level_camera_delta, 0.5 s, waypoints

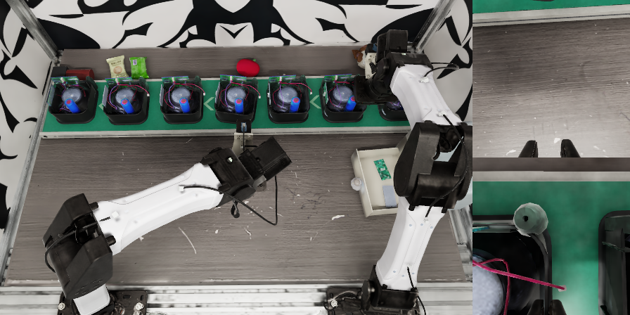R 326 804 532, 1 94 34, 100 -1 0, 3. L -3 754 303, 1 88 48, 100 1 -5, 16. Camera 881, -2 91 41, 100 2 0

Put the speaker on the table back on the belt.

R499500504502499501497 L500500499499500500501
